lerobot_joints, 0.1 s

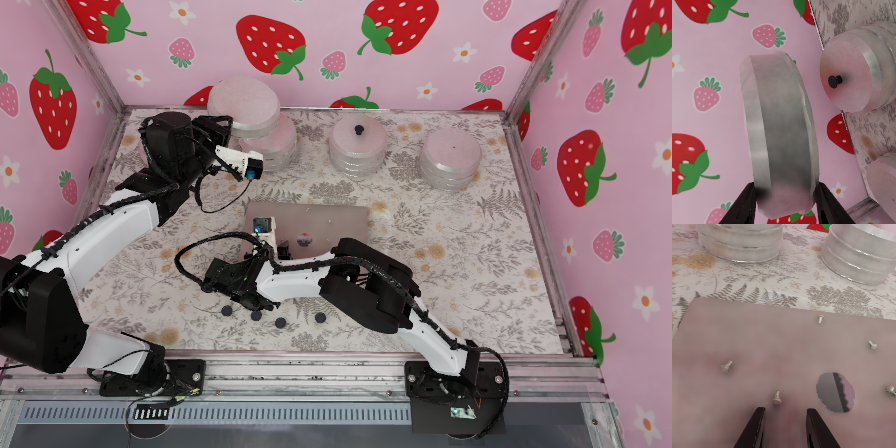R joints 72 129 86 -32 60 61, 285 68 44, 86 -16 -49, -9 -98 17, 29. L joints -19 82 60 3 -2 105, 441 169 261, 90 -26 -34, -24 34 -91, 41. Camera -144 -49 891, 50 -1 -87, 0 -100 2
{"right_j1.pos": 71.5, "right_j2.pos": 129.3, "right_j3.pos": 86.1, "right_j4.pos": -31.8, "right_j5.pos": 60.1, "right_j6.pos": 61.5, "right_grip.pos": 31, "left_j1.pos": -18.5, "left_j2.pos": 82.4, "left_j3.pos": 60.0, "left_j4.pos": 2.5, "left_j5.pos": -2.1, "left_j6.pos": 104.7, "left_grip.pos": 45}

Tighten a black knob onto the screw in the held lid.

{"right_j1.pos": 71.0, "right_j2.pos": 133.1, "right_j3.pos": 88.2, "right_j4.pos": -28.0, "right_j5.pos": 65.6, "right_j6.pos": 73.0, "right_grip.pos": 30, "left_j1.pos": -18.5, "left_j2.pos": 82.4, "left_j3.pos": 60.0, "left_j4.pos": 2.5, "left_j5.pos": -2.1, "left_j6.pos": 104.7, "left_grip.pos": 33}
